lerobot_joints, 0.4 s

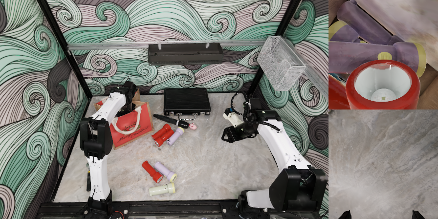R joints -3 78 68 -65 -18 -20, 279 -264 168, 28 29 -92, 37 -91 -18, 58. L joints -11 121 109 -67 -14 -79, 454 255 119, 24 20 -95, 91 -38 15, 34. Camera -161 25 879, 66 2 -75, -1 -100 -3
{"right_j1.pos": -2.7, "right_j2.pos": 78.0, "right_j3.pos": 68.0, "right_j4.pos": -64.9, "right_j5.pos": -17.9, "right_j6.pos": -19.8, "right_grip.pos": 62, "left_j1.pos": -11.3, "left_j2.pos": 121.1, "left_j3.pos": 108.9, "left_j4.pos": -66.8, "left_j5.pos": -14.2, "left_j6.pos": -78.6, "left_grip.pos": 37}

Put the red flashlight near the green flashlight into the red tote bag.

{"right_j1.pos": -2.7, "right_j2.pos": 78.0, "right_j3.pos": 68.0, "right_j4.pos": -64.9, "right_j5.pos": -17.9, "right_j6.pos": -19.8, "right_grip.pos": 63, "left_j1.pos": -9.3, "left_j2.pos": 125.8, "left_j3.pos": 113.4, "left_j4.pos": -73.2, "left_j5.pos": -5.4, "left_j6.pos": -84.9, "left_grip.pos": 19}
